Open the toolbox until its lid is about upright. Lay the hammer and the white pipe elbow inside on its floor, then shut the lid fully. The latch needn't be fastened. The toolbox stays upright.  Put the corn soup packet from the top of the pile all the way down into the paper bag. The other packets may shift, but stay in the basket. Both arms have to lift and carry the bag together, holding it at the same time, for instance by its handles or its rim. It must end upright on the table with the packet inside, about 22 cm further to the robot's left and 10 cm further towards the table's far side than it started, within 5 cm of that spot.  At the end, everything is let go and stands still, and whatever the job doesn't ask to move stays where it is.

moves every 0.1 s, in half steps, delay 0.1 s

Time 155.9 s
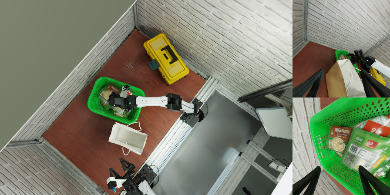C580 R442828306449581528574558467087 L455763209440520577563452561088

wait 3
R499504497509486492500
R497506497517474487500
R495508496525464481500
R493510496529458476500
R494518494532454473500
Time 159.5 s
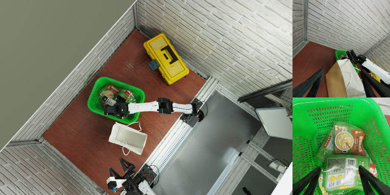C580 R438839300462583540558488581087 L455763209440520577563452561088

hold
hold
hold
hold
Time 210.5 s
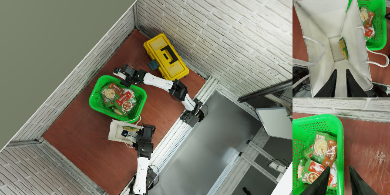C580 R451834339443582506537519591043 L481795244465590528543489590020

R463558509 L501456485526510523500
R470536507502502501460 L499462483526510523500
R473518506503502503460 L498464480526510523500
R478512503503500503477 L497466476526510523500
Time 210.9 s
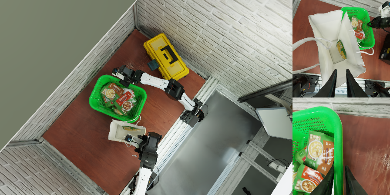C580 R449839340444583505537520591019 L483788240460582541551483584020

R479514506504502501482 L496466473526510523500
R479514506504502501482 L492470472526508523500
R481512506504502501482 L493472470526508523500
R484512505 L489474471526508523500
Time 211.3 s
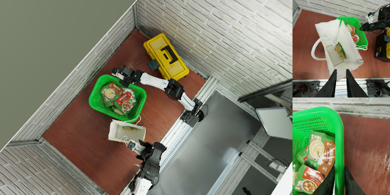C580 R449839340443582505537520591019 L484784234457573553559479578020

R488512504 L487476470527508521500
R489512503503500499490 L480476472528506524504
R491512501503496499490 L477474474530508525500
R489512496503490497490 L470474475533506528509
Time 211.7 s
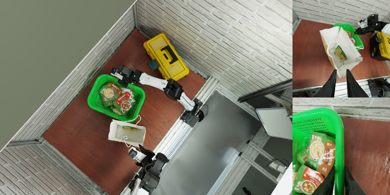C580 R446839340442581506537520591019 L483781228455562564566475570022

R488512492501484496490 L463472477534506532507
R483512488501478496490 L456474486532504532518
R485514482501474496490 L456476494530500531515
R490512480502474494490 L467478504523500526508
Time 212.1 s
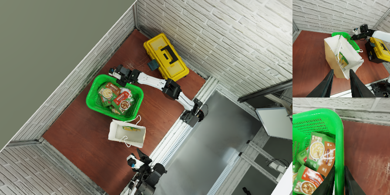C580 R442839341441581504533520592019 L477779222452544576574473562044

R492514474500472494490 L482480509515498520500
R492514472500470494490 L495484515506498513500
R495514471500470494490 L500492513504498508500
R498514468500470494490 L499498510503498505500
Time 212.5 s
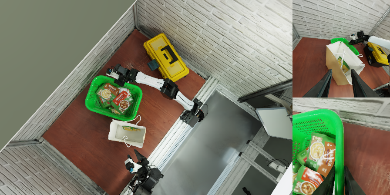C580 R439839340440580500527520594019 L475776222450536579575473560044

R499516466501468492490 L499500508
R501514466501468492490 L497500508
R502516467501470492490 L498500506
R508516469501472492490 L499500504
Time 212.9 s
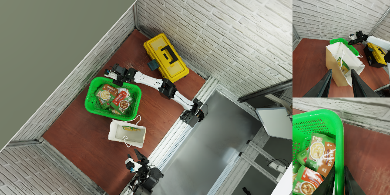C580 R436839339440580497521520596019 L475776222449535579575473560044

R512516470501476492490
R515516473501478492490
R517516474501480492490
R517516474501480492490
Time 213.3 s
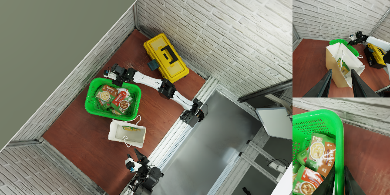C580 R435839338440580495519520596019 L475776223449534579575473560044

R516516476501480492490
R516516478501482492490
R516516482501486492490
R515516488501490492490
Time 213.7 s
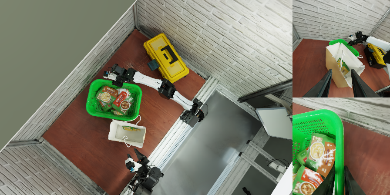C580 R435839337440580492514520597019 L475776223449534579575474560044

R515514492501494492490
R514514496501498492490
R511514499500502494490
R508512503500502494490
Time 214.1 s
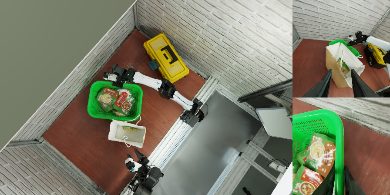C580 R436839335441580490509520598019 L475776223449534579575474560044

R508512501500502494490
R508510501500502494490
R508512503499502496490
R508510503
R508510503
R508510503
R508510503
R508510503
R506510500
R506510502
R506510502
R506510500
R511510499
R515510499
R521510499
R524508497
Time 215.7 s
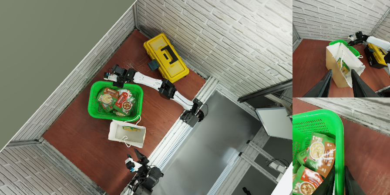C580 R437839335441580490509519598019 L475776223449534579575474560044

R521508499
R519508500
R519508500
R515508501
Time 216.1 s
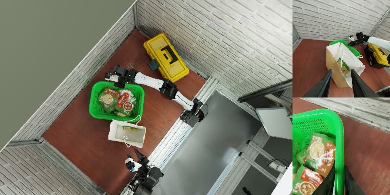C580 R439839334441580490510519598019 L475776223449534579575474560044

R512508502
R509508503499502496528
R509508503499502496528
R505504504499502497522
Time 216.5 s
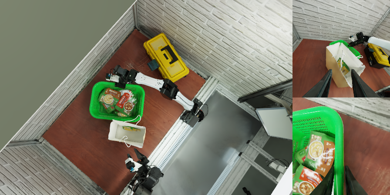C580 R443843333446584491510518598034 L475776223449534579575474560044

R470464507496502518500
R457444509498504527500
R457444509498504527500
R458446507500502525500
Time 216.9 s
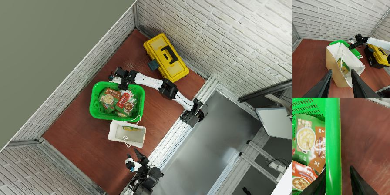C580 R446847333453587490512518598045 L475776223449534579575474560044

R464450507501502523500
R473460506501502517500
R486474504501502511500
R493478502502500507500
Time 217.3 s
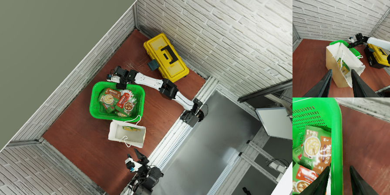C580 R442843333446583490511519597045 L475776223449534579575474560044

R497484501
R502486501
R502488501
R504488501
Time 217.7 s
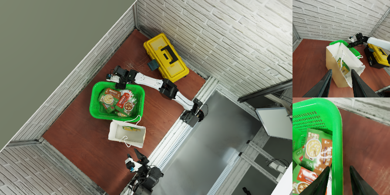C580 R441843334444582490511519598045 L475776223449534579575474560044

R504492501
R504496501
hold
R503506499
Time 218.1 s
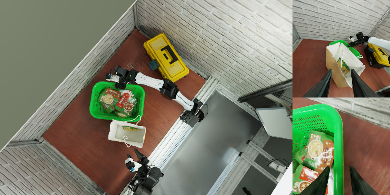C580 R441840334443582490511519598045 L475776223449534579575474561044

R503508499
R504508499
R504508501
R504508499
R503508499
R503508499
R514486502
R522464503
R530442504
R534420507
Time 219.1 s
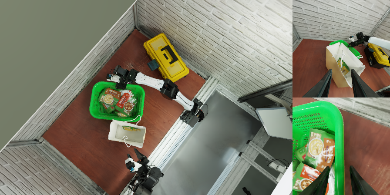C580 R443839333445583490510519598045 L475776223449534579575474561044

R536408499504490508500
R535404489506480513500
R535414471508466520500
R537432458510458520500
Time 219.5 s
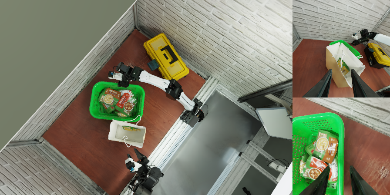C580 R448826334442581490506516599045 L475776223449534579575474561044

R538452449511454523500
R533460452513452525500
R528458452513450530500
R526450454515450532500
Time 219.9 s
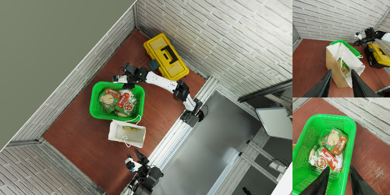C580 R456818325438576480481510598045 L475776223449534579575474561044

R528448452516450535500
R530448449515450537500
R532452447515450537500
R533454446515450537500
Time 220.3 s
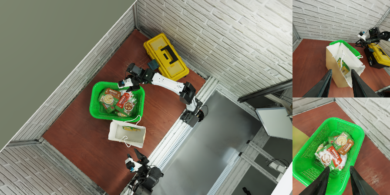C580 R462811319434570472461500592045 L475776223449534579575474561044

R535458444515450537500
R538460443513452536500
R540462442513452536500
R540462442513452536500
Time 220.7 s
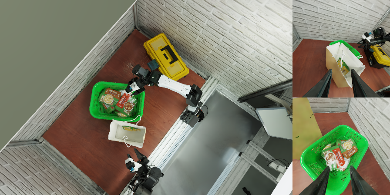C580 R469805311431562462442485580045 L475776223449534579575474561044

R541464440513452538500
R543466439513452538500
R547470435511454537500
R547470433511454537500
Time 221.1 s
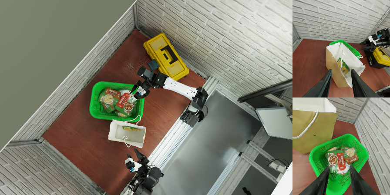C580 R476800303431554452430468564045 L475776223449534579575474561044

R548472432511454537500
R548474432511454537500
R548478432510456535500
R545484433507458530500
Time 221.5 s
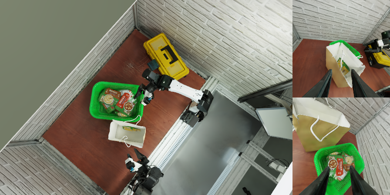C580 R484795296432546443427450547045 L475776223449534579575474561044

R539488439504464525500
R528494446501470517500
R520500452498476512500
R513504456497480508500
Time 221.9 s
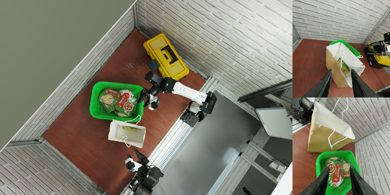C580 R489793289435540435429437532045 L475776223449534579575474561044

R511506461496484505500
R507502466496486507500
R506500470496488507500
R506500470496488507500
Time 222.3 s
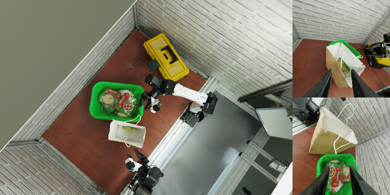C580 R490793284438539432430434526045 L475776223449534579575474561044

R505500472496488505500
R503502478495490503500
R503502484493492502500
R502502486494494500500
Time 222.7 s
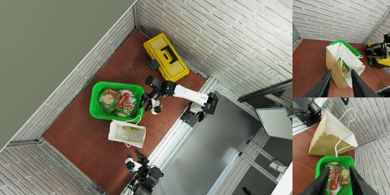C580 R490793282439538431431432523045 L475776223449534579575474561044

R502504486494494500500
R502502488494494498500
R502502488492494497500
R501504490492494497500
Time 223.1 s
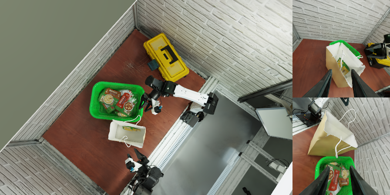C580 R491792281439537430431431523045 L475776223449534579575474561044

R501506492495496496500
R499508496
R498508499
R497508501
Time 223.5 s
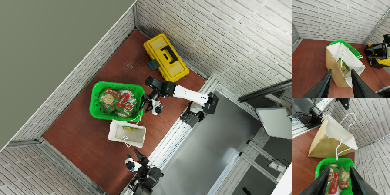C580 R491792280440536428431431523045 L475776223449534579575474561044

R499508502
R499504502
hold
hold
